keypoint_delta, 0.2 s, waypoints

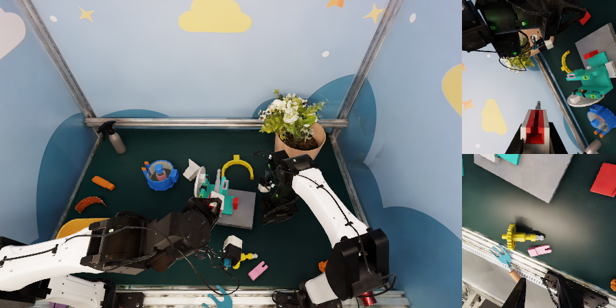R 123 730 327, -26 95 -17, 92 30 25, 34. L -36 524 270, 48 47 74, -45 86 -26, 22. Camera 898, 0 77 63, 100 0 0

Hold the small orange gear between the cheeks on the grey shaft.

R511509490524508486531501501 L485485505496502496477542489
